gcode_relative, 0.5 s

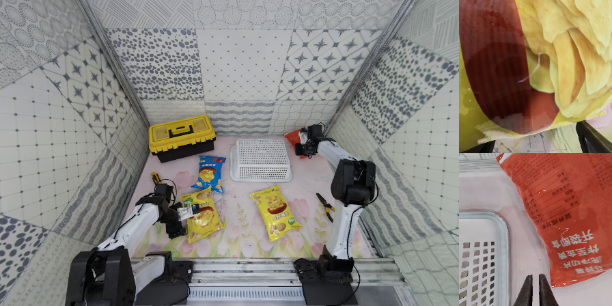R 560 -345 69, 53 0 -85, -2 -100 -1, 6. L 174 265 37, 4 -28 -96, -95 -31 5, 86. Camera -41 61 799, 63 0 -78, 0 -100 0

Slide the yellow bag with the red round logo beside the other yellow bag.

T1 G91 G1 X0.0 Y0.0 Z0.0 A0.0 B0.0 C0.0 S6.1
T2 G91 G1 X19.0 Y-20.8 Z0.1 A0.0 B-0.4 C-13.6 S85.9
